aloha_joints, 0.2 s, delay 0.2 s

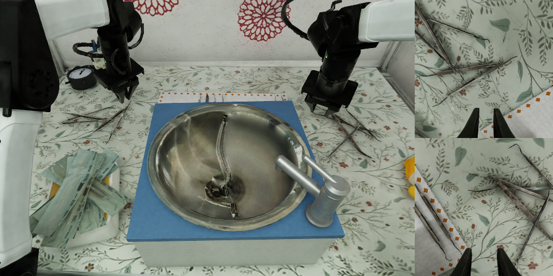R joints 12 114 89 -54 10 42, 426 -250 78, 26 -15 -95, -52 -85 -1, 29. L joints -9 135 121 -72 -10 -57, 477 258 77, 12 15 -98, 74 -67 -1, 16. Camera -71 13 486, 70 3 -72, 3 -100 -2
[-0.152, 2.348, 2.112, -1.250, -0.169, -0.995, 0.17, 0.202, 1.997, 1.553, -0.935, 0.170, 0.726, 0.32]

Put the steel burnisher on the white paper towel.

[-0.045, 2.326, 2.122, -1.280, -0.212, -1.136, 0.16, 0.148, 1.900, 1.463, -0.973, 0.219, 0.850, 0.32]
